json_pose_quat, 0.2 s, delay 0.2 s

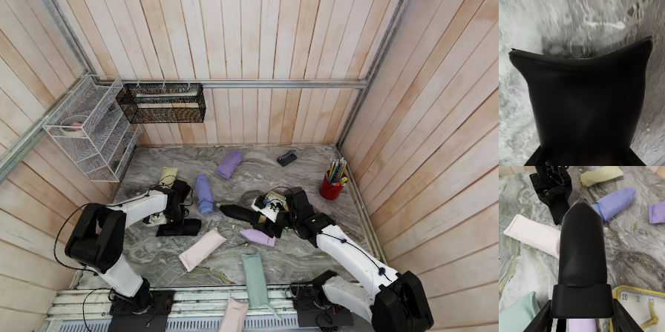R 224 -96 154, 30 74 -60, 92 -39 -1, 52. L 265 235 21, 3 11 -99, 100 2 3, 57. Camera -122 -52 880, 64 -2 -77, -2 -100 0
{"right": {"position": [0.224, -0.096, 0.154], "rotation": [0.254, -0.746, -0.493, -0.370], "gripper": 0.052}, "left": {"position": [0.265, 0.235, 0.021], "rotation": [0.029, -0.698, -0.714, -0.049], "gripper": 0.057}}

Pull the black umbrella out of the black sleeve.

{"right": {"position": [0.224, -0.096, 0.155], "gripper": 0.011}, "left": {"position": [0.265, 0.235, 0.022], "gripper": 0.080}}
